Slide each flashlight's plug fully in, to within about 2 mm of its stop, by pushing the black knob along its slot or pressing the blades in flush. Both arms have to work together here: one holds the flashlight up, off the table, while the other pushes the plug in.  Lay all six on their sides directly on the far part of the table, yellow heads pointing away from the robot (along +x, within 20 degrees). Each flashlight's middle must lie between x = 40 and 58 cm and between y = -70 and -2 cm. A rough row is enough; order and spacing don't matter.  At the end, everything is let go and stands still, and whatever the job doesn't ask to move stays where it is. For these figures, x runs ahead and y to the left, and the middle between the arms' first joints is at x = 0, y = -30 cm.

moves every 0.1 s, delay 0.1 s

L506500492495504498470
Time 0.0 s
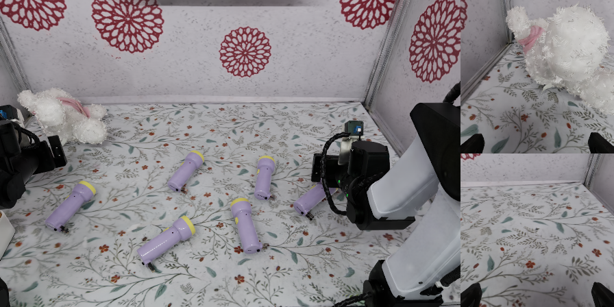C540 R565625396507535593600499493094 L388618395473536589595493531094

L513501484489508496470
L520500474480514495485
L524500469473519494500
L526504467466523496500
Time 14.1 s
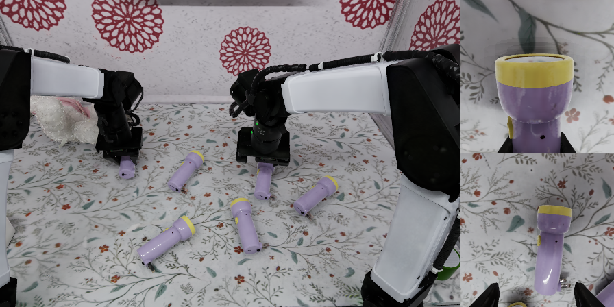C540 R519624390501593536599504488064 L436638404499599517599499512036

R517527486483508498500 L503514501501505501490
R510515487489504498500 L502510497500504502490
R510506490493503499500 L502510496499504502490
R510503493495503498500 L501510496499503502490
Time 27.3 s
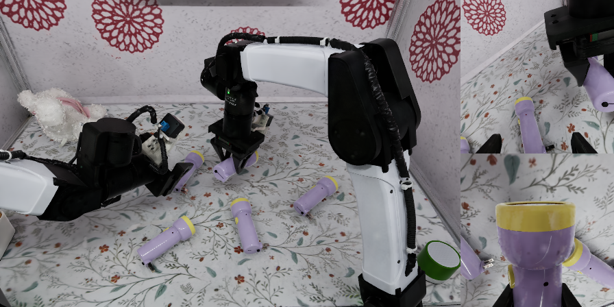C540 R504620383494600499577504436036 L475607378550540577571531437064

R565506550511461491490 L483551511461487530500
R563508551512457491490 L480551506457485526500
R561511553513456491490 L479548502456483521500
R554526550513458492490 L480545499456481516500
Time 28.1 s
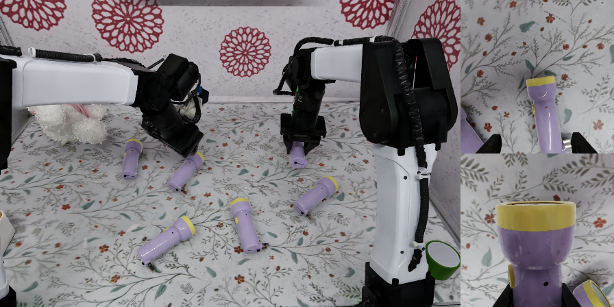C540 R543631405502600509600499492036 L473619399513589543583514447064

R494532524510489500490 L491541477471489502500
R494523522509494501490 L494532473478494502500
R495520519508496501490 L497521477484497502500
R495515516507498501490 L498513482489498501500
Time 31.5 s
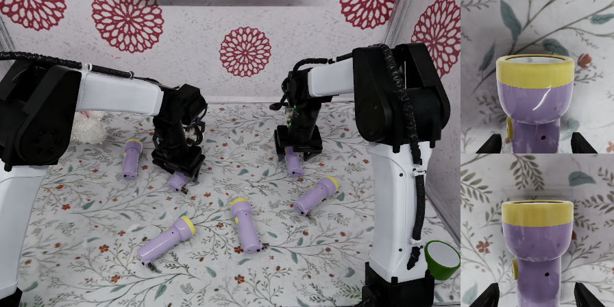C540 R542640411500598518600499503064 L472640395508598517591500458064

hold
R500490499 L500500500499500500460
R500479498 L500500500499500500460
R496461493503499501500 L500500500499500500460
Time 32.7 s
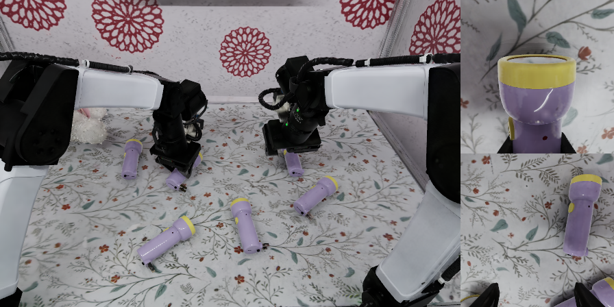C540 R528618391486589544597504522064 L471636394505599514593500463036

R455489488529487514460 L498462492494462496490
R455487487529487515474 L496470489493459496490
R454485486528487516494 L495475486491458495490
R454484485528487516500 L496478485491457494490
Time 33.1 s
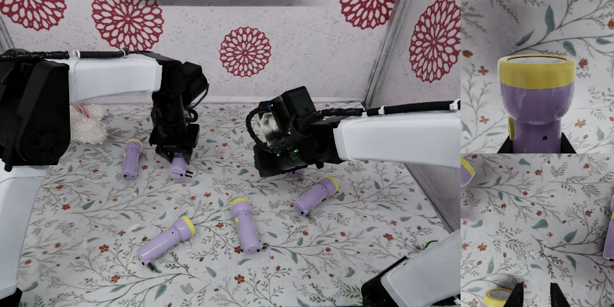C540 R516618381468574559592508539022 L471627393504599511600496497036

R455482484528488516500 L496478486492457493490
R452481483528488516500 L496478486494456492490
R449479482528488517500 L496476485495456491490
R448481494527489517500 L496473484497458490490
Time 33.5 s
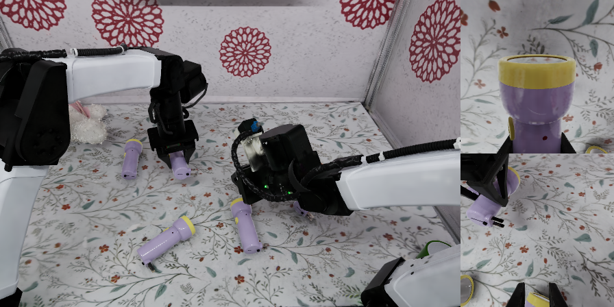C540 R502618371448555566582509557020 L471625389505600504593494537036

R448485505525491516500 L494472482499459489490
R460488517519495513500 L494473486501466490490
R470485520515498512500 L496476490502472491490
R482478517512500511500 L499480497503481493490
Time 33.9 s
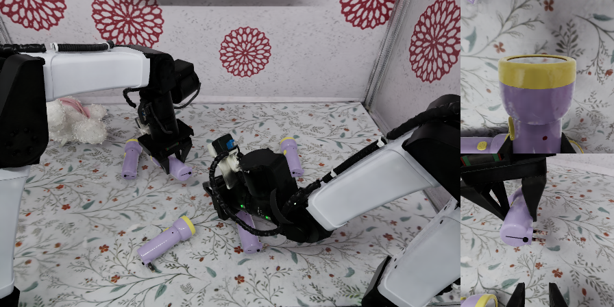C540 R488621370437540566574507567020 L469622383509600502573492568036

R487477512510500509500 L499484500503488495490
R493482507507500506500 L499486501503494496490
R496490504505500504500 L499485501503497496490
R497493504504500503500 L498486500503498497490
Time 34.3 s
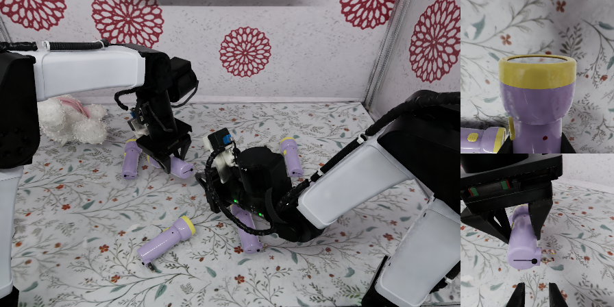C540 R484616372434531568573507568020 L469621383511599504565490576036

R497494504503500503500 L498485500503498497490
R498497503502500502500 L498486500502499497490
R498499502 L498490501
R498499501 L498496501
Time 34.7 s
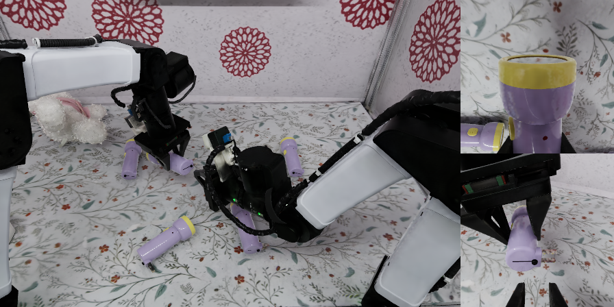C540 R484615373433528569573507568020 L469618383513599506563487576036

hold
hold
L501502499
R501502499 L500502499
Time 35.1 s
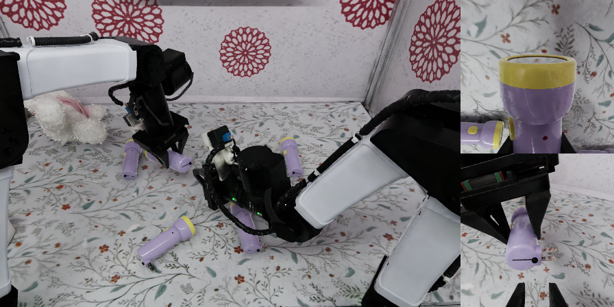C540 R483614373433527569573507568020 L469617383514599506563486577036

R500502499
R500502499
hold
R501502500
R501502500
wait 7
L507501495500502500490
R500501499 L514501490500504500490
L519501485500506501490
L524501482500508501490
L519501485500506500490
L512501491500504500490
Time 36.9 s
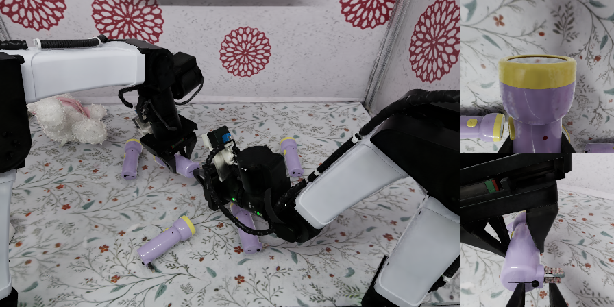C540 R483615373433528569573507568020 L474617379513599506568487572036

L509501493
L510501492
R500499500501501500486 L511501492499503499490
R500499500501501500486 L511501491499503499490
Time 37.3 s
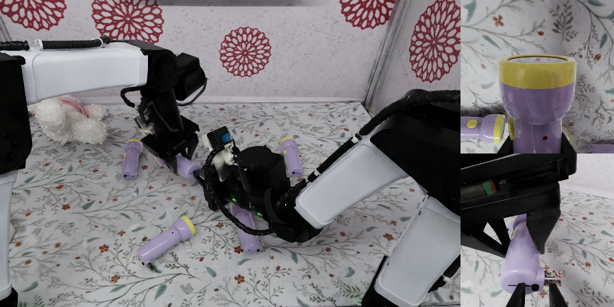C540 R483615373433528569573507568016 L474617379512599507568487572036

R495498496501500501495 L508501495498501499490
R490497492501499501500 L506501500498500499490
R485497488 L504501504498498499490
R482495485500497502500 L503501510499497498490
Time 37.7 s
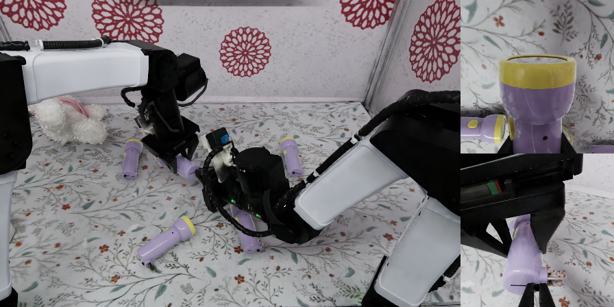C540 R483615372434528569573506568005 L474617378511599506569488572036

R479494483500496502500 L506501513500497497490
R475492482500494503500 L511500515502497496490
R472491480500493503500 L514499518503497495490
R474492481500493503500 L513498517503497496490
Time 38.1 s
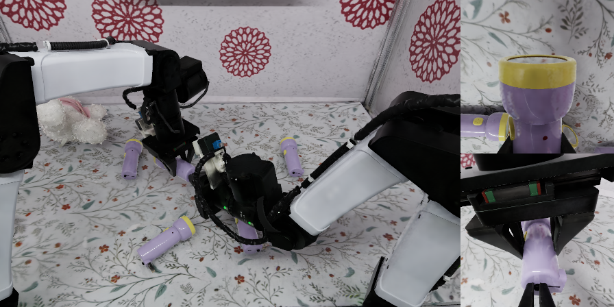C540 R479615368434528569573506568005 L474618378510600501569492572036

R478492484500493503500 L513498518504497495490
R479491486500493503500 L514497519506497494490
R480491487500492504500 L516496520507497493490
R480490487500491504500 L516496521508497493490
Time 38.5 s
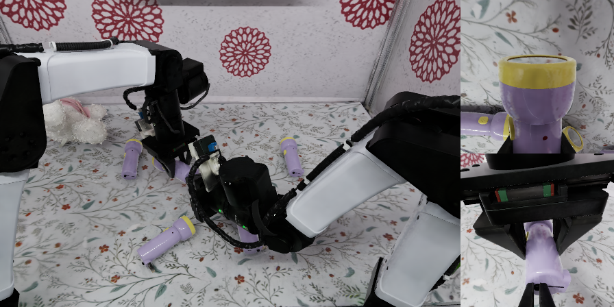C540 R478616367435529571575505566005 L473619377507600498570496572036

R480490487500491504500 L516496521508497493490
R480490487500491504500 L516496521508497493490
R481491487500491504500 L516496520508497493490
R482491487500491504500 L517496520508497493490
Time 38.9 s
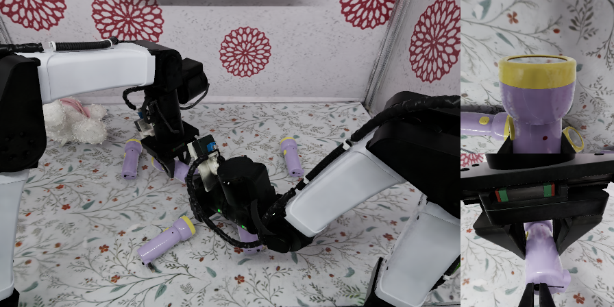C540 R478616367436529571575505566005 L473619377507600498570497572036

R482490487501491504500 L517496520508497493490
R495492485500496502540 L509498510504498496490
R509494482500500500540 L500500500500500500490
R532493476498504499540 L499500498
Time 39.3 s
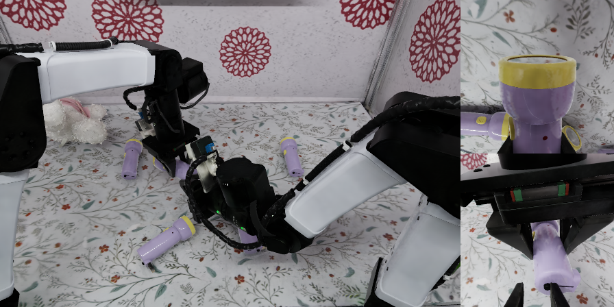C540 R477615365434529569573505568033 L474619377509600499569495572036

R557495476496510497521 L497501498
R569504489489522493512 L490501510501505504490
R570514502483531489500 L484502523502511505490
R568528511476537485500 L476503538505521508490
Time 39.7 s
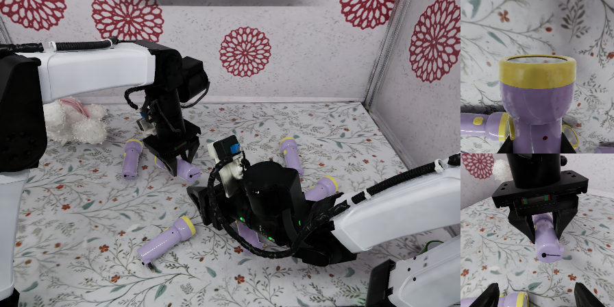C540 R489608358437529572577510564064 L474619379510600500571493570036

R567533514473540483500 L468505547507529512490
R567530514472541485500 L465509547509536514490
R568526513473542487500 L466512545510540514490
R569526511472543489500 L469523540511541513490
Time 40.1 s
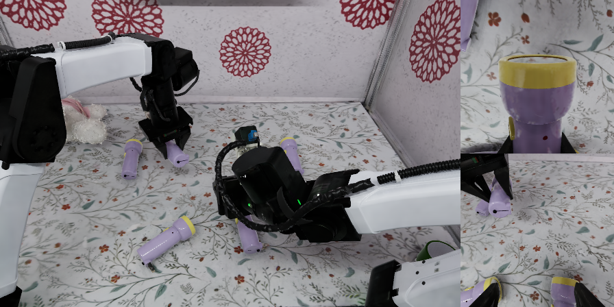C540 R502612362465552578593513533064 L466620394504600506586493551036

R568525507472542491500 L474533541512541511490
R567522504472541493500 L482542531511534509490
R564519501472540495500 L488548522508526507490
R561518498471538498500 L494543514506517505490
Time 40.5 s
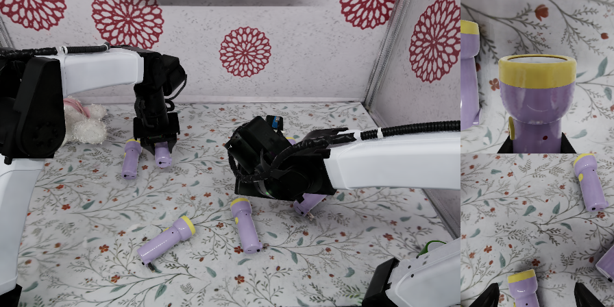C540 R517616369498573568599511491064 L459629403500599514598497519036

R558517496471537501500 L498535511505510503490
R558517494471536504500 L498524510505506502490
R557518493471536506500 L497519508504503502490
R554522492473533508500 L496514505503502503490
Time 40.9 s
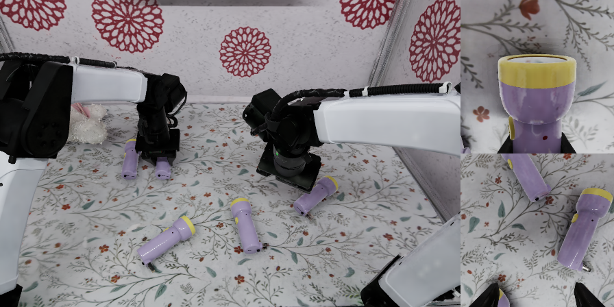C540 R533620374516588545587508452064 L458639405500599517600498508036

R551524492474530509500 L495511503501501503490
R538528490479522508500 L495509501500501503490
R525529490484516506500 L495508500500500503490
R513520489489508503500 L494508500500500503490
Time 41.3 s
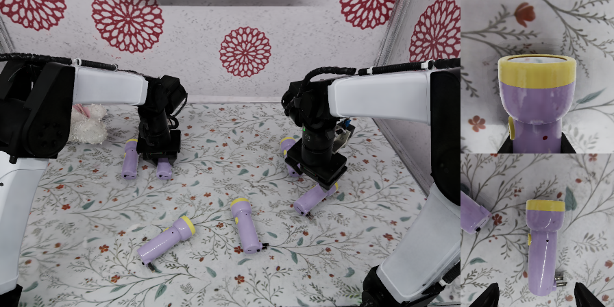C540 R548627377517597520567503426064 L459640406501598519600498507036

R506512489493504501500 L494508500500500503490
R507506489495503499500 L495508499
R508505489495502498500 L495508499
R509505488495502497500 L495508499
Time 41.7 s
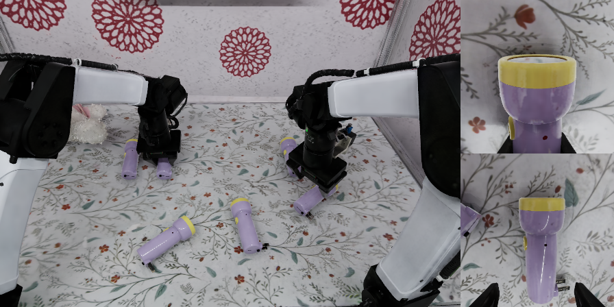C540 R548630377514598516565504424064 L459640406501598519600498507036

R509504488495502497500 L495508499
R509504488495502497500 L495508498
R508504489495502497500 L495507498
R506503492497501497500 L495508498
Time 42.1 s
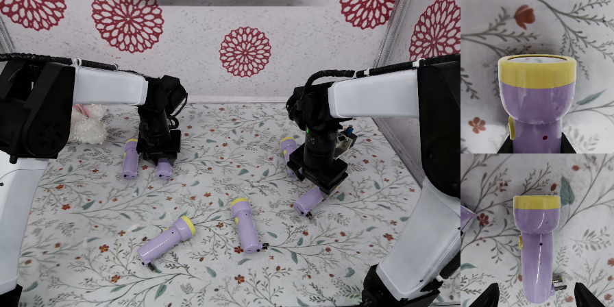C540 R549630376514598514564501423064 L459640406501598520600498507036

R504502496 L495508498
R503501498 L495507498
R502499500 L495507498
L495507498
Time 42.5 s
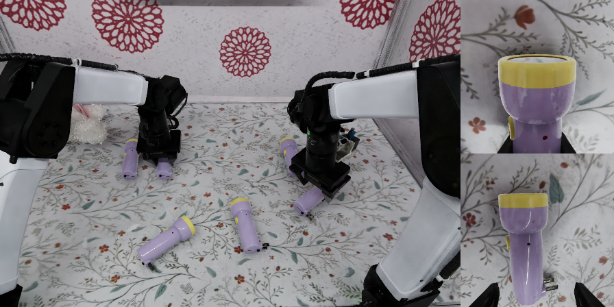C540 R550631374516598511563499423064 L459640406501598520600498507036

L495508498
L495508498
L495507498
L495507498
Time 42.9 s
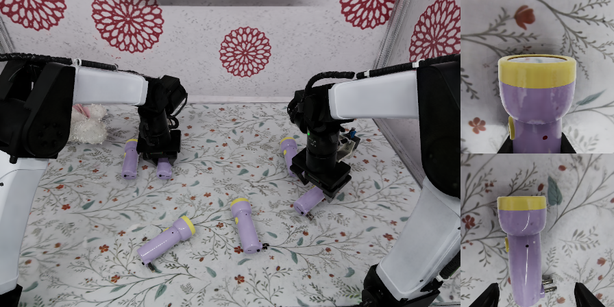C540 R550631374517598511563498423064 L459640406500598520600498507036

R496506505 L497500499500500501529
R493512510500499501500 L500492500500500500529
R495521511 L500492500500500500526
R498527511 L501492500
R499524510 L502491501
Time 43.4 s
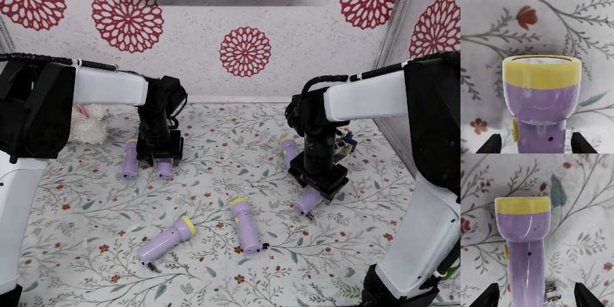C540 R550635375518598509563496422064 L458641406500598520600499507064

R499520509502499501500 L502491501
R498511510503498502500 L502491501
R498506509503498502500 L502491501
R498503506502498501500 L502492501
